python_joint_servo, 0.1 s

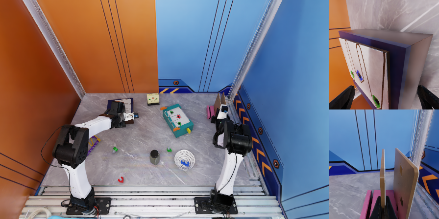R joints -14 126 50 76 -7 0, 521 -412 110, 99 -12 1, -12 -99 0, 5. L joints -14 111 72 -8 -14 76, 499 221 80, 70 8 -71, -70 -6 -71, 91. Camera -134 -58 879, 65 0 -76, 0 -100 0
right.servo_j([-0.239, 2.194, 0.868, 1.322, -0.126, -0.002])
right.gripper.move(0.005)
left.servo_j([-0.252, 1.939, 1.263, -0.141, -0.247, 1.319])
left.gripper.move(0.091)

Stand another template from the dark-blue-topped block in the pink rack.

right.servo_j([-0.236, 2.199, 0.871, 1.321, -0.123, -0.003])
right.gripper.move(0.000)
left.gripper.move(0.092)
